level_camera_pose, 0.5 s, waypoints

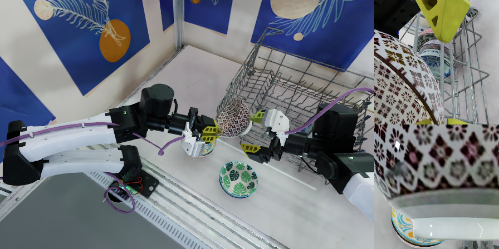R 164 462 296, -81 34 48, 41 -26 87, 75. L 81 471 303, 97 25 -9, -26 85 -46, 5. Camera 707, -1 82 58, 100 1 0
R541615324419534548541474587075 L520618326597525491474585454005

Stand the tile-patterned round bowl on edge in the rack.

R541615326421533551543471586075 L520618326597525492475585454000
